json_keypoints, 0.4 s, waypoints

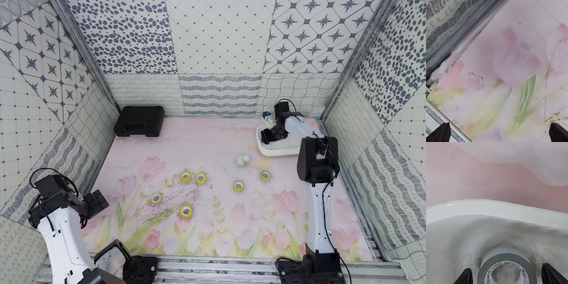R 568 -248 26, 37 15 -92, 36 -93 -1, 58. L 146 443 132, 30 28 -91, 69 -73 0, 93. Camera -91 -11 805, 63 4 -77, 3 -100 -3
{"right": {"points": [523.7, -266.3, 136.0, 554.2, -211.8, 26.5, 582.5, -284.1, 25.9]}, "left": {"points": [109.7, 408.4, 241.0, 184.5, 401.4, 131.7, 107.0, 483.6, 131.8]}}

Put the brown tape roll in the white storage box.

{"right": {"points": [483.2, -258.9, 229.5, 513.7, -202.9, 119.6, 543.3, -280.9, 119.8]}, "left": {"points": [109.7, 408.2, 240.9, 184.4, 401.1, 131.6, 106.9, 483.4, 131.7]}}
